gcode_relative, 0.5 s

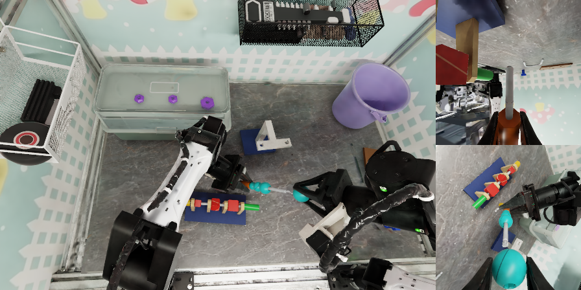R 208 -39 303, 32 54 -78, 56 55 61, 35. L 264 51 147, -31 -75 -58, 90 -43 8, 18. Camera 127 179 750, 40 -8 -91, -4 -100 7

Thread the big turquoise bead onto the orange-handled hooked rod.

T1 G91 G1 X-0.8 Y-0.2 Z-0.2 A0.1 B0.0 C0.2 S0.0
T2 G91 G1 X0.0 Y0.0 Z0.0 A0.0 B0.0 C0.0 S0.0
